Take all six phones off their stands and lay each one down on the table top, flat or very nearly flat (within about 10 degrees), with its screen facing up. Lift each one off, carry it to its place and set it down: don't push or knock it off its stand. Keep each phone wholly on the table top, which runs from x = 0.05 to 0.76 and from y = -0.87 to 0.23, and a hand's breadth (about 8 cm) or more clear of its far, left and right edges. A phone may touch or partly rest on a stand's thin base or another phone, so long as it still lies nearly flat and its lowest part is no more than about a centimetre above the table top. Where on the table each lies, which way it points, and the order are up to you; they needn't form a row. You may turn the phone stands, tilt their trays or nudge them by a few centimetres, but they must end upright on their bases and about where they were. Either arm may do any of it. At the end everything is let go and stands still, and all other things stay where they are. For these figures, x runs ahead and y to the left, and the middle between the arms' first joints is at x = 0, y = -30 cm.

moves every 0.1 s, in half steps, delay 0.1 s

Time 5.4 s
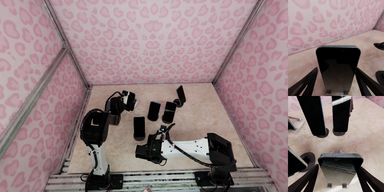C550 R526690328521563575596503471074 L473692404545526586589498454073

R501500503500500500487 L497500501500498500487
R500500500500500500489 L497500501500500500490
R500500500500500500489 L497500501500500500490
R500500500500500500489 L499500502500500500490
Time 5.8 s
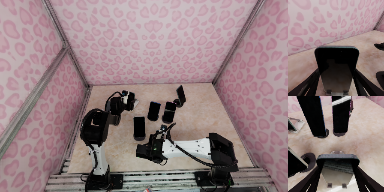C550 R526690329520563575596503471072 L473692404544526586589498455071

R507486505499500497490 L500492500497500501490
R512470508498500493490 L500484500494500500490
R509464505495502496490 L503472497496504501490
R503458499494502500490 L508458494497506501490
R498466495495500502490 L508458490499506502490
R498478493495500502490 L507460492502506501490
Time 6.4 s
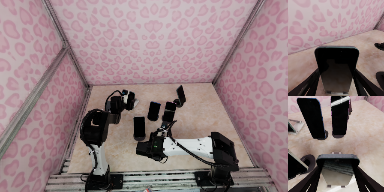C550 R527686330522563574595502470072 L473692405544530585589496455071

R500488494 L506460494506506500490
R498490495 L506460496506506500490
R496490494 L506460496506506500490
R495490496 L508460494506506500490
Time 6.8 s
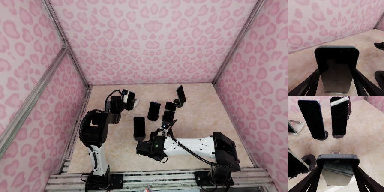C550 R528685330522564574595502470072 L473691404544531584589496455071

R495492496 L508462496508506501490
R497496497 L506466500510504501490
L504478501508502501490
L501488503
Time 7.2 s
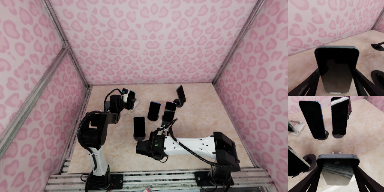C550 R527684329522565573595502470072 L474688404546529584588497453071

L499494502
L499494502
L499494502
L499494502
L499494502
L499496502
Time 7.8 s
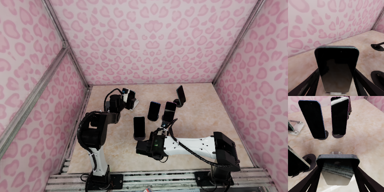C550 R527684329522565573595501470072 L474687404546528584588497452071

hold
hold
hold
hold
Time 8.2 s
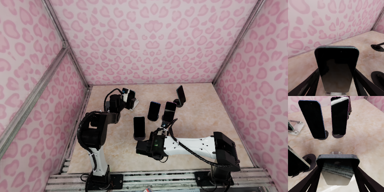C550 R527684329522565573595501470072 L474687404546528584588498452071

R520496490485502499490 L481520474480494502490
R541492478473504499490 L463540447463488504490
R565476478455506508490 L443540408441478505490
R582468484445508513490 L429546376426468506490
R592474498435510522490 L422550359415458507490
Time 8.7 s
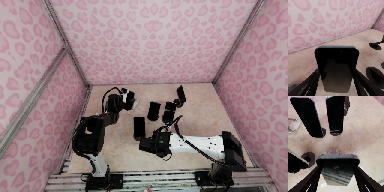C550 R534679328519577561594504465072 L470683395542539582590493457071

R590488504428510526490 L424558347406454508490
R580516513422508528490 L434580337397450509490
R568536517420506529490 L438592332391450509490
R553546523421504534490 L445590330393448509490
